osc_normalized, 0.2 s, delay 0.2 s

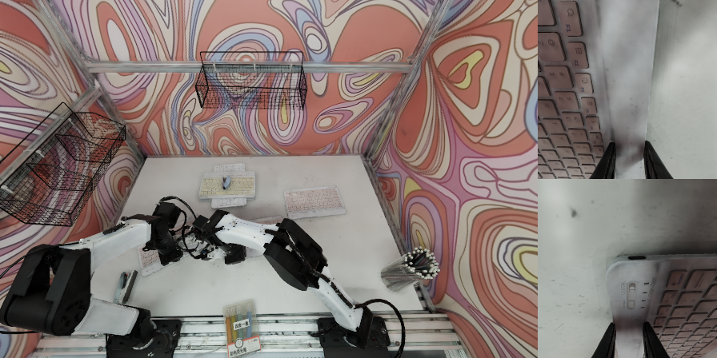R 234 38 20, 9 -21 -97, 99 16 5, 26. L 230 273 18, 3 4 -100, -88 -48 -4, 26. Camera -53 -58 797, 63 -1 -78, -1 -100 0

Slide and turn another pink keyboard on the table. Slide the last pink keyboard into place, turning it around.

[0.000, 0.003, -0.024, 0.000, 0.000, 0.000, 0.53, -0.004, 0.003, -0.023, 0.002, 0.005, 0.001, 0.54]
